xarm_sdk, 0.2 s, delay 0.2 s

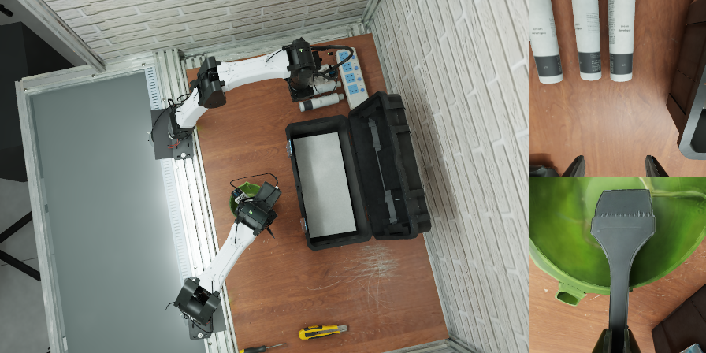R 247 -44 111, 12 -6 -99, 83 55 7, 11. L 410 345 169, 5 1 -100, 13 -99 0, 46. Camera 260 -65 1332, 1 13 -99, 99 -12 -1
right.set_servo_cartesian([247.1, -44.0, 110.9, 176.0, 6.7, 122.9])
right.set_gripper_position(98)
left.set_servo_cartesian([410.3, 345.0, 168.9, 180.0, -2.8, 7.6])
left.set_gripper_position(414)

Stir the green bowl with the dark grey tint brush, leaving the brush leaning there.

right.set_servo_cartesian([246.0, -47.6, 96.6, 178.9, -2.8, 120.0])
right.set_gripper_position(0)
left.set_servo_cartesian([410.4, 345.0, 168.8, 179.9, -2.7, 7.6])
left.set_gripper_position(412)
